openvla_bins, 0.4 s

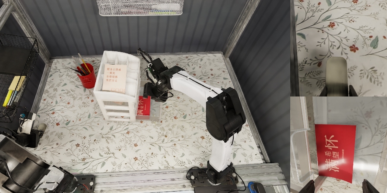R 26 7 877, -34 37 86, 94 23 27, 58. L -494 166 819, 7 -12 99, 99 12 -5, 28. Camera 851, 0 -53 -85

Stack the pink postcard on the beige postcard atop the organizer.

128 128 128 128 128 127 152 128 128 128 128 128 128 0
